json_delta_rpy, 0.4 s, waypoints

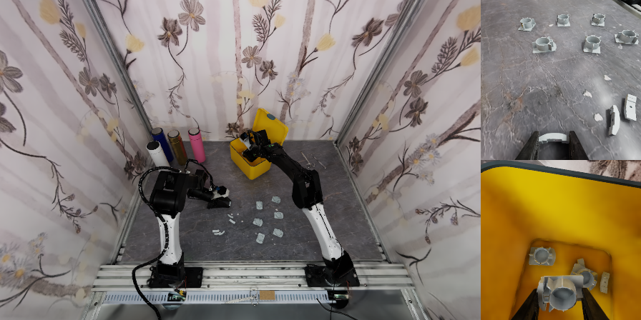R 590 15 77, 53 46 -71, 70 -71 7, 41. L 315 115 14, -15 -87 -46, -98 18 -1, 28. Camera -131 62 897, 63 -1 -77, -1 -100 1

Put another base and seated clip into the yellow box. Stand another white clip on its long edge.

{"right": {"position": {"x": -1.0, "y": 0.1, "z": 0.2}, "rotation": {"roll": 0.0, "pitch": 0.5, "yaw": 0.0}, "grip": 0.53}, "left": {"position": {"x": -0.5, "y": 1.1, "z": -1.5}, "rotation": {"roll": 0.5, "pitch": 0.3, "yaw": 0.6}, "grip": 0.41}}
